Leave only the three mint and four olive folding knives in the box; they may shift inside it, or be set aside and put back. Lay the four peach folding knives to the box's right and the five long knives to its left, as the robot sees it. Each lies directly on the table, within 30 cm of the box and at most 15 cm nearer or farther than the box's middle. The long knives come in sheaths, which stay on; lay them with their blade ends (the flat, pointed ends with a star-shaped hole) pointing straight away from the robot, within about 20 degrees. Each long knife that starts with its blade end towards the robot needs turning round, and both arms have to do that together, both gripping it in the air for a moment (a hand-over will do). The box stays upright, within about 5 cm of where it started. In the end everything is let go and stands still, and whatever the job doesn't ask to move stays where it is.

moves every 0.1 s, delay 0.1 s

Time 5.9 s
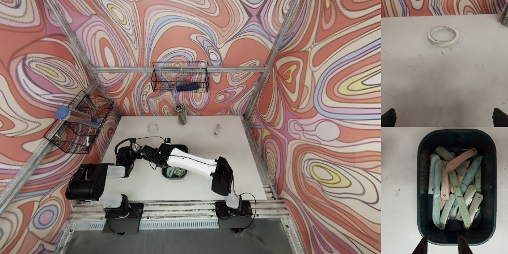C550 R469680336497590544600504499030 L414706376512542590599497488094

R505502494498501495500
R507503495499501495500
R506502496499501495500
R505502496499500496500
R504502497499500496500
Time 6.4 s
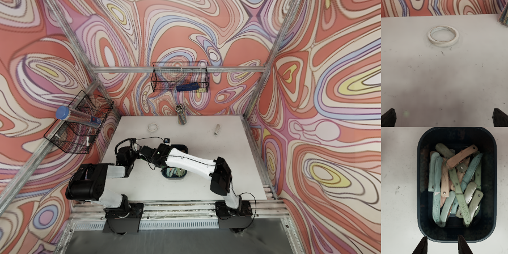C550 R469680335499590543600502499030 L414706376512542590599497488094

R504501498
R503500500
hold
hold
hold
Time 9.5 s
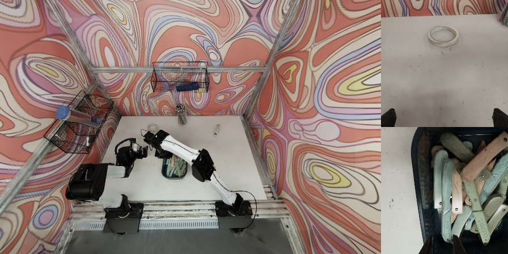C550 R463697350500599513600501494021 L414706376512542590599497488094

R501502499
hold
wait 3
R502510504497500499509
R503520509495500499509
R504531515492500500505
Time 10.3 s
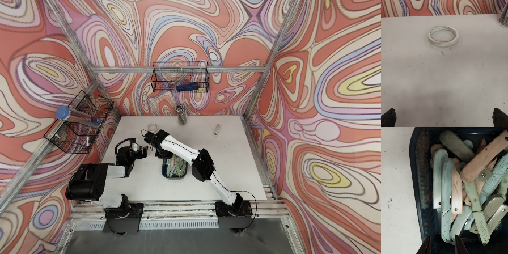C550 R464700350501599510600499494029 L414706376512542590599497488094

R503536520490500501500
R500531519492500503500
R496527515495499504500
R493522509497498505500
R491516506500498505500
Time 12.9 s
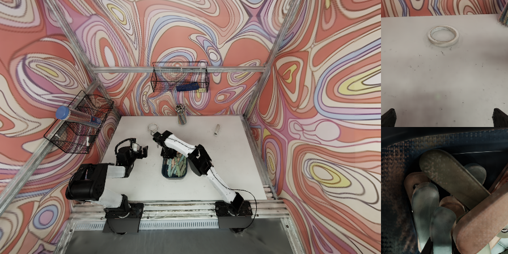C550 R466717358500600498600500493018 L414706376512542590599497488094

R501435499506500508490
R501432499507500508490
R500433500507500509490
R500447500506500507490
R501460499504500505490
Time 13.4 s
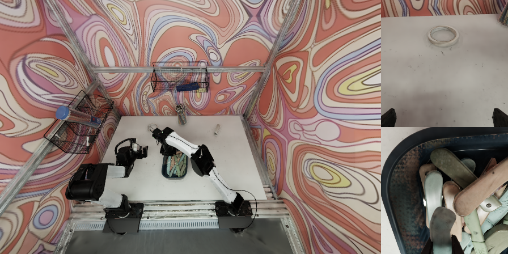C550 R466706358495600502600505493018 L414706376512542590599497488094

R502467499503500504490
R501468499503500504490
R501468499503500504490
R500468499503500504490
R500470500503500504490
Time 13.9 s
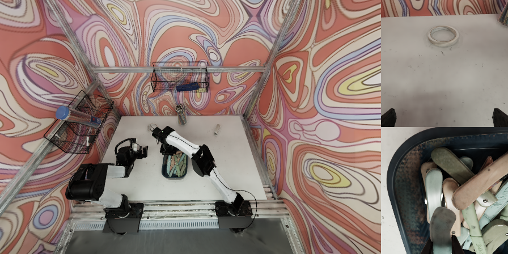C550 R467704357495600502600505493018 L414706376512542590599497488094

R499477500503500503490
R500489500
hold
R501507500
R500507500
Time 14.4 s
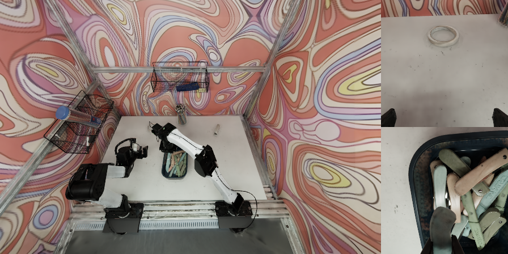C550 R466696357491600505599509493018 L414706376512542590599497488094

R499507500
R499507500
R500506501
R499506501
R499506501
R500506500
R500505500
R499504501
R500504501
R500503501
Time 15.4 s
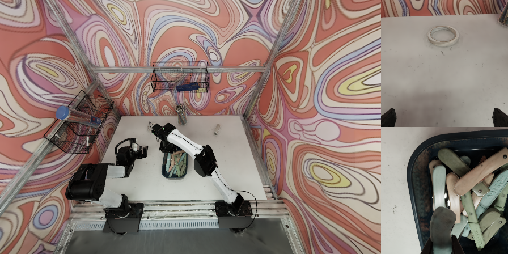C550 R466698357492600504599508493018 L414706376512542590599497488094

R499500501
hold
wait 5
R498498499498503504490 L500490500501502499500
R497497498495507508490 L499480500503505499500
R496496497490511512490 L501464500505509498500
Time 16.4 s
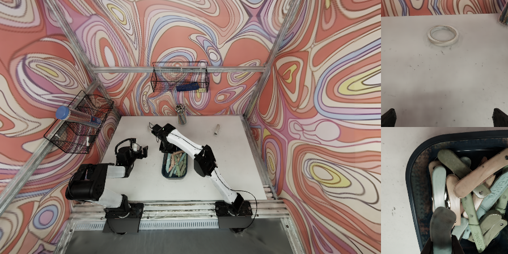C550 R466699357491600504599509493018 L414705376513542590599496488094

R496492495487515515490 L504453501508513497500
R496485497490513514490 L507462502506512497500
R496479498489514515490 L514468497505514497460
R494474496488515518490 L519472492504517497460
R494472494485517520490 L524467489506519496467
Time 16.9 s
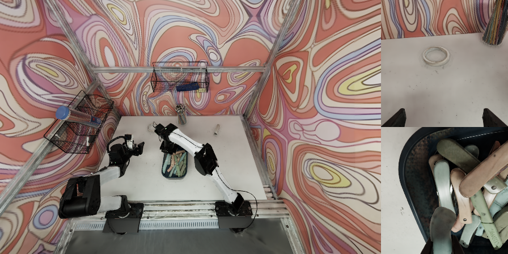C550 R464701357480598493596518476018 L415691375525534591597494476055

R495470494483518521490 L528461488509520496487
R493467496483518522490 L534465486510521496493
R492467495482518522490 L536469483510521496500
R492465494481517522490 L538472482510521495500
R493463494480516522490 L539472480510521495500
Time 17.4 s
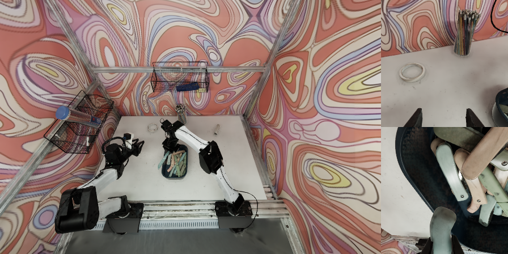C550 R464696356460589481583527452018 L425679371545522586589493455042

R494460495480516522490 L539472478510520495500
R496458495480515522490 L537472477511520495500
R497456494479514522490 L536472477511520494500
R498454494478513523490 L536473478511519494500
R500452494478512523490 L536473477511519494500
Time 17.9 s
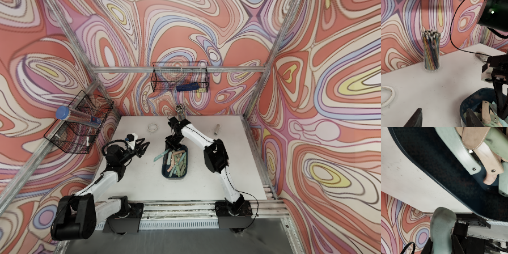C550 R463689356439574472566528430018 L438671364565510575576495435042

R502450494477511523490 L536471477511519494500
R504447494477510524490 L534470476512519494500
R506446494477509524490 L533469476512519494500
R510444493477507524490 L533470477511519495500
R512443493476506525490 L532472478511518495500
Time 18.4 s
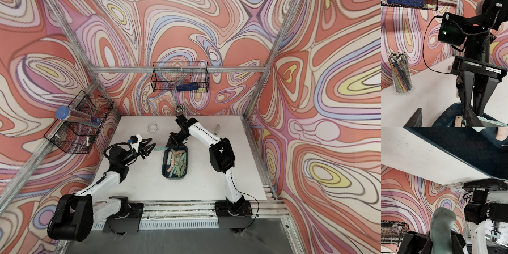C550 R465679357421552466549519415018 L451662356581497559559499419042

R512446493479504523490 L526475482509515495500
R511452493482502520490 L521477486508513496500
R510456495487501517490 L517479487507511497500
R510462492489500515490 L512481492507507498500
R509466491491499513490 L509483494506506498500
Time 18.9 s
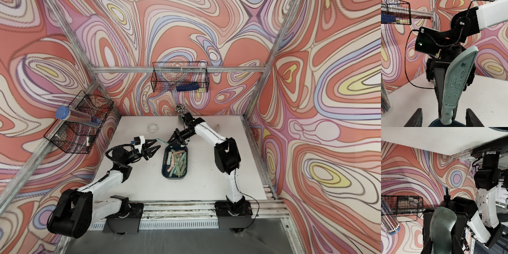C550 R468670357413532463542509409018 L459657351588490547547503412042

R510468492492499512490 L508486495505505498500
R510468493493499512490 L508487496504505498500
R512469493493499511490 L508487495504505498500
R511470492494499511490 L507487496504504498500
R509472492495499510490 L505488497504503499500
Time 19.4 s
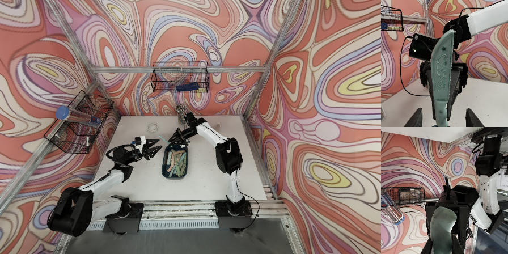C550 R470666357411524462540505409018 L461655350590487542543505410042

R508475492496499508490 L504489498503503499500
R507476493498499508490 L503491499502502499500
R507478494498499507490 L502492499
R507478493499499507490 L502492499
R506480494499499506490 L502492500
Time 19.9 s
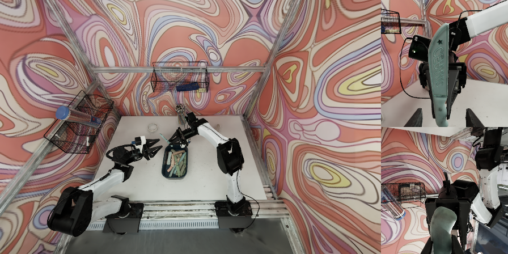C550 R471663356410520462540504408018 L462654350590487541542505410042

R504487496499499505490 L502493500
R502495498499499503490 L501496500
R500502500
R500504500
R500504501
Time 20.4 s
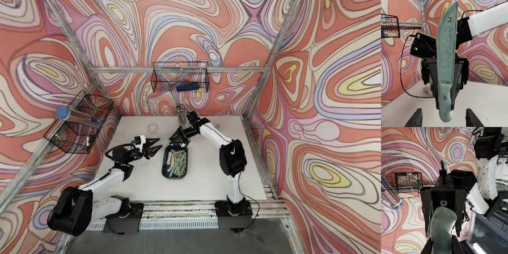C550 R472659355409515461541506409018 L462653349590486540541506409042

R500504501
R500503501
R500503501
R500503501
R499503501
R499503501
R499503501
R499503501 L509498503
R499503501 L515497505
R500503501 L519496507
R500502501 L511499509
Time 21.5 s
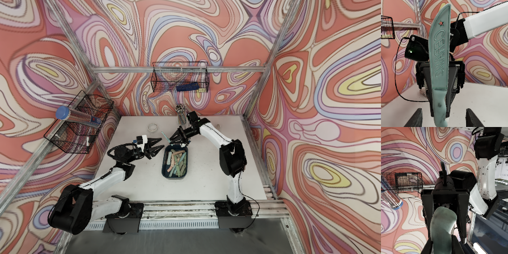C550 R472659355409515461541505409018 L467651349592485537538506408042

R499503501 L508501510499496501500
R499503501 L507502510499496501500
R500502501 L509501509499497501500
R500502501 L508502509499497501500
L505503507499497501500
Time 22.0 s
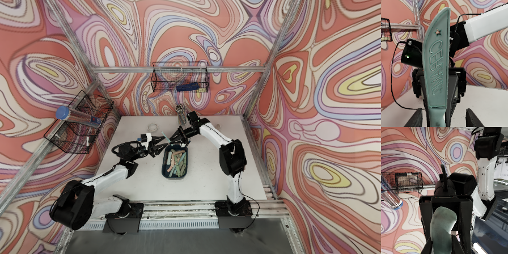C550 R472659355409515461541505409018 L471650351592485537538506408042

L504502507500497501500
L505502507
L506501507
L504502506
L501502505
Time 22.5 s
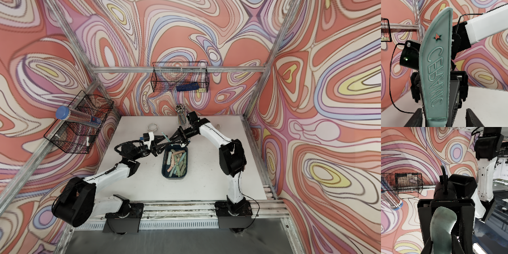C550 R472660355409515461541506409018 L473650352591484538539507408042

L500503504
L500503504
L500503503499498501460
L500503503499498501460
L500503502499499501481
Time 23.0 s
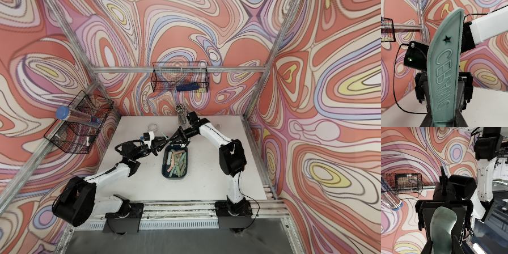C550 R472660355409515460541505409018 L472650353590484540541506409018

L501503500499501501483
L501503499499501501483
L501503499499501501483
L500503500
L500502500
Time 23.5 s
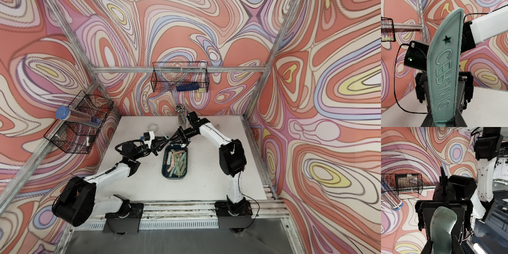C550 R472660355409515461541505409018 L473650354590485540541507409018

L500502500
L500502500
L500503500
L500503499
L500502499
L500502499
L500502499
L500502499
L500502499
L500502499
L500502499
R499499500500500500514 L500502499
R499499500500500500514 L500502499
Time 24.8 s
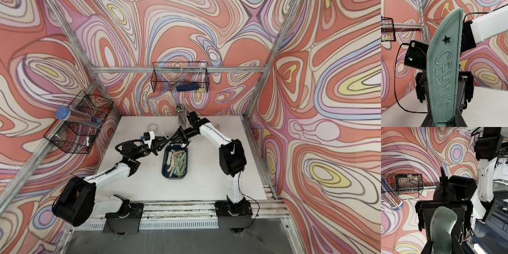C550 R472660355409516461540505409018 L473650354590485540541507409018

R499499500500500500512 L501502499
R500502499 L499497500
R501503498 L499495501503498499490
R501503498 L499496501503498499490
R505502500 L487497498502498499490
R510502502 L476499494502498499490
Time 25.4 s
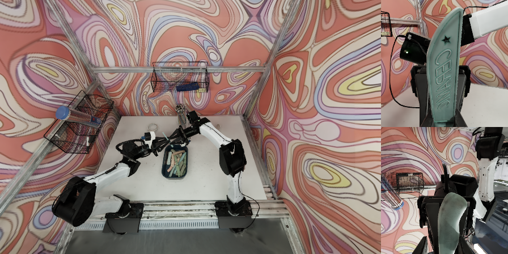C550 R472659355409516461540506409030 L473652353591488539540505408018

R513505504500499496500 L467505492497496502490
R515508505500498494500 L465507491493494505490
R511515500500497490500 L474512493487493508490
R508522492499496487500 L482522496482491511490
R504525488500496485500 L487532501477490513490
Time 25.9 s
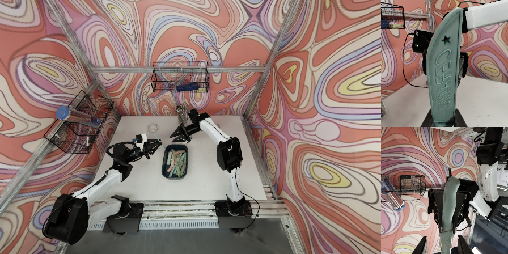C550 R475661359411522461541507409030 L461655350588496546546500411018

R501525489501496484500 L487535505475488514490
R498525490502496483500 L485530507476487515490
R496526491502496483500 L484527506478487515490
R496527491502497483500 L484526504479487515490
R498528493502497482500 L484526503479487515490
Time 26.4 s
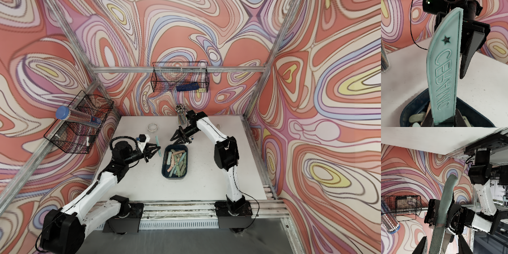C550 R474668358417539460545505411030 L457667351580526554559482422018

R499527494502498482500 L483525503479487515490
R499526495502498482500 L483523502480487515490
R500527495502499481500 L483525502480487516490
R501526496502499481500 L483525501479487516490
R502526496502499481500 L483524502479487516490
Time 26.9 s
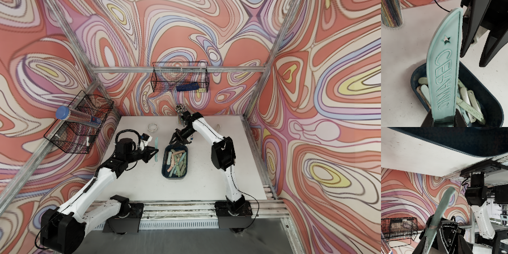C550 R472676358426556462548504412030 L452678351565555553574474438018

R503525496502500482500 L482522502479487515490
R504525496503500482500 L481522501480487515490
R504524497503500482500 L481522500480487514490
R504524499504500482500 L482521500480486514490
R504524500505500482500 L483520500480486514490
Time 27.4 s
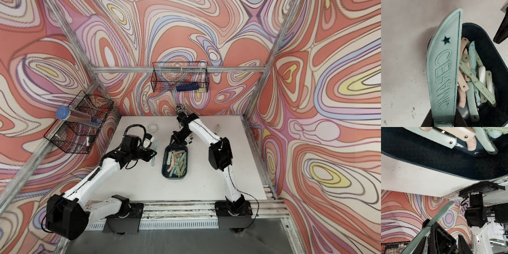C550 R471682358437570467549502413030 L446688351546578542586473456018

R506523499504500481500 L483519500480486515490
R506522499505501481500 L482519499480487515490
R507521500505501482500 L481520499479487515490
R508521499505501482500 L481521498479487515490
R508519502506501482500 L482523497479487515490
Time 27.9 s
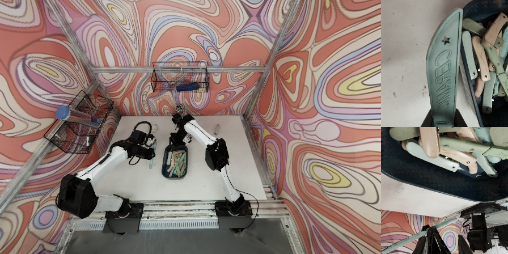C550 R470688359450582474549503413030 L442697352526593524595479476018

R508519502506501482500 L482524496479487515490
R509518502507502482500 L484529495479487515490
R509518502507502482500 L486534495479487515490
R510516502507502483500 L489537495482488514490
R509514503506502484500 L491534494485490512490
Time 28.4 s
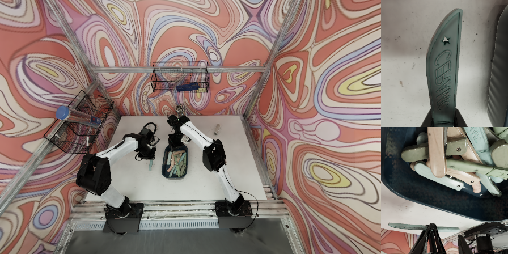C550 R470692362462591484548505413030 L438712352510600500599490494018

R510513502505502486500 L493527495489492510490
R509512503506502486500 L495519499493494507490
R510512503507502485500 L497515501496496505490
R508511502505501487500 L497509503499498504490
R508511502506501487500 L498508503500499503490
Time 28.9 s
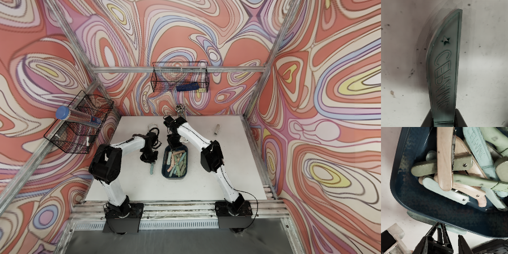C550 R470695364472596494547508412030 L437721351504599490600497501018

R509510502506502486500 L497509501500499503490
R510509501505502487500 L497509499498499503490
R509508503506502487500 L496508496497499504490
R510509503507502486500 L495506495497499504490
R510508504508502485500 L496503495498500504490
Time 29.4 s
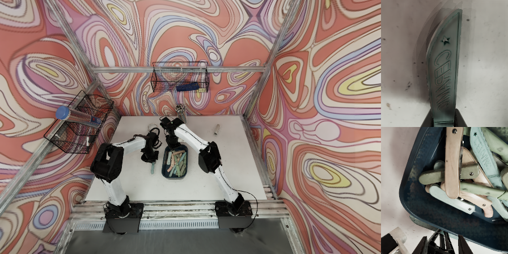C550 R470696366480598503546512412030 L437723352504600492600496502018

R510508504509502485500 L495503495498500504490
R510507503508502486500 L495503494497500504490
R511506502506502488500 L495503494497499503490
R511505503506502489500 L496502494497499502514
R511505503505502490500 L497501495498500501511
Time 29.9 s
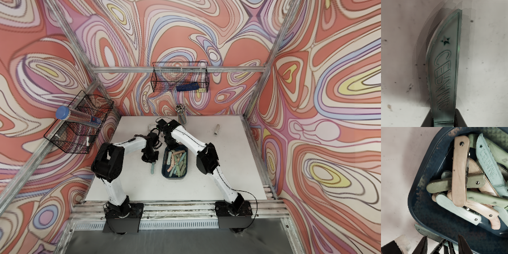C550 R470696368489599512546516413030 L437724352502600491600499502019

R510505501504501491500 L498500496498500501509
R508505500502500492500 L499500497
R507505499501500493500
R507505498501500493500
R508506497500500493500
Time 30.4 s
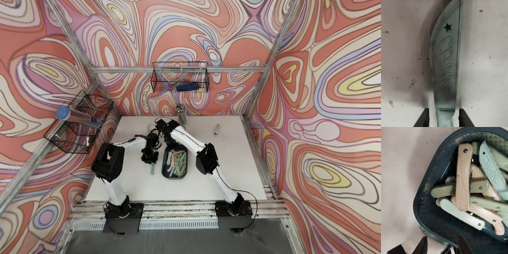C550 R470696369492598516546518413030 L436724351501599489600500502029

R508505496499500494500
R506504497499500496500
R504502499
hold
hold
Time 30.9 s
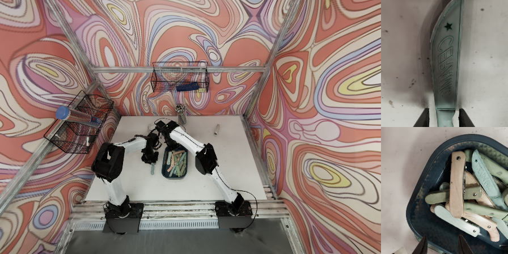C550 R472698368497599516547515413030 L436724351500599489600500502029

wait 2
R502505500497500502500 L500489502
R504512501493500503500 L500478503
R507523501487500505500 L499464505
R507530501482499508500 L499453507
R506528501484499506500 L498459504
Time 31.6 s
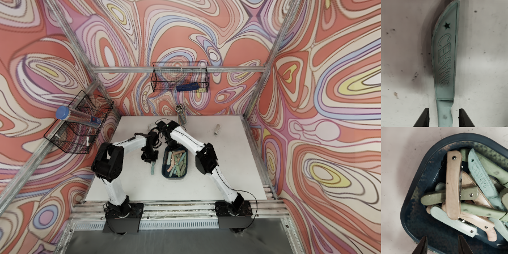C550 R473701368495600508545509411030 L437718352500599488600500502029

R504529498484498506500 L488460500505500499500
R500527495484497506500 L476463497507501500500
R499522493485496506500 L470464498509501500500
R498518493487497504500 L462471498512502501500
R498512493489497502500 L458480496513503501500
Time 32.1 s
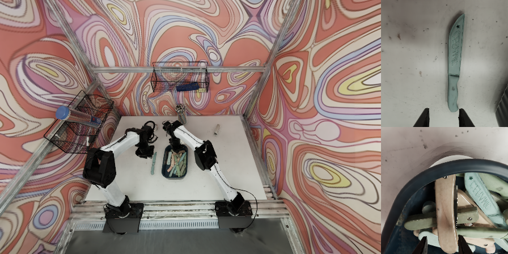C550 R476713368493599491546495411030 L430705353501600497600499503029

R498506494491498501500 L461488496512504501500
R499506493493498501500 L467489503514504501500
R501508491494498500500 L474490507514505500500
R501509491495499500500 L484492508512505500500
R501510492495499501500 L491493509509504500500
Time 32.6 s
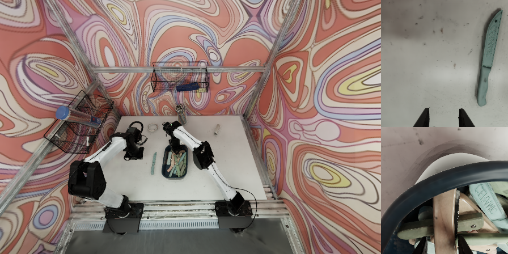C550 R475715368493599487546491412030 L417703350500600506600499503029

R501508495496499501500 L497494509507504500500
R499504498498499503500 L498495508506502500500
R497501499499499503500 L498495507506502500500
R497500499499499503500 L498495506505501500500
R498499499499499503500 L498495505505501500500
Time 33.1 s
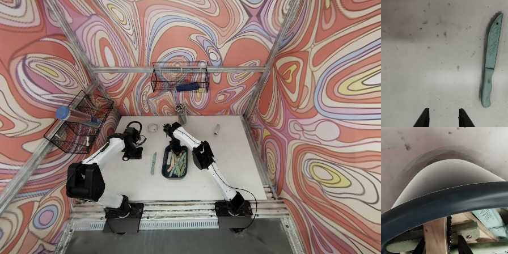C550 R476717367495599485546489412030 L417702351501600509600499500029

R498499500498500503500 L498496503503500500500
R498499499499499503500 L498498502
R497499499
R498500498499499502469
R499500499499500501469
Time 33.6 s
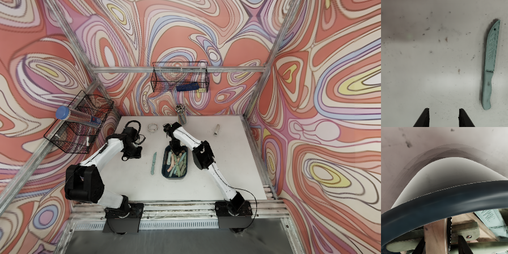C550 R475718367493599485547490413022 L416701352501599512600499499029

R501499497498500500478
R501499498499500500478
R501499498499500499478
R501492498
R502484498
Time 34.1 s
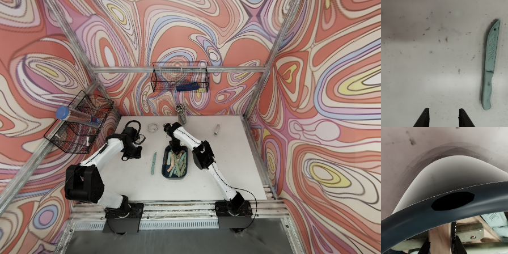C550 R475717367492598484548490413022 L416701352501599512600499499029

R502471499502501502490
R502466499504501503490
R503469498504501503490
R501460501507501505490
R500458502509501506490
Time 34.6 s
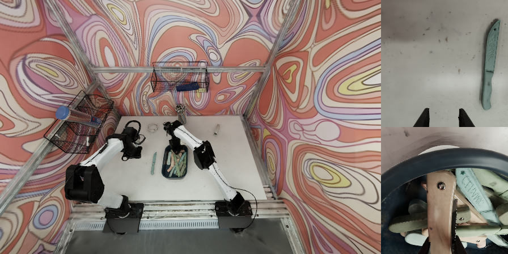C550 R475710365490598484548490413022 L416701352501599512600499499029

R499461503509501506490
R497466505509501506490
R496472508509501506490
R497478507507501505490
R497479506507501504490
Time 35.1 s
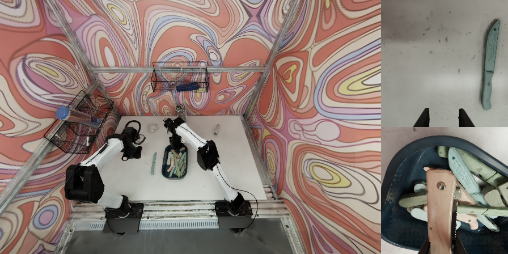C550 R476702364486598488548496412022 L416701352501599512600499499029

R497478507507501505490
R497476506508501505490
R497475507508501505490
R496476507508501505490
R496479508507501504490
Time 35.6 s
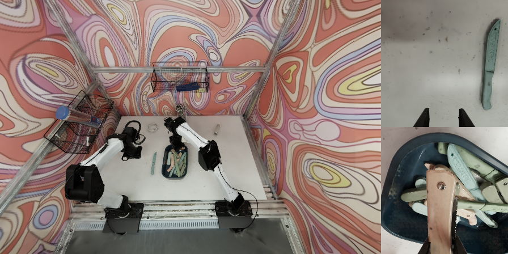C550 R476699364484598490548499412022 L416701352501599512600499499029

R497483507507501504490
R497484507506501503490
R497484507506501503490
R496483508506501503490
R496483508506501503490
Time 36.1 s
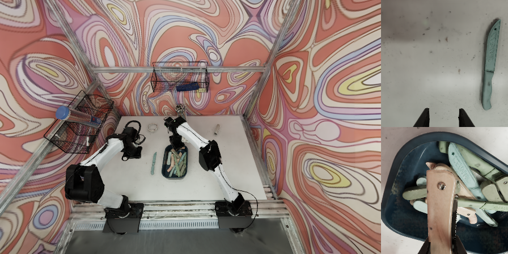C550 R476698364483598490548500412022 L416701352501599512600499499029

R496484506506501503490
R498489504504501502490
R499493503503501501490
R500499502
R500503502
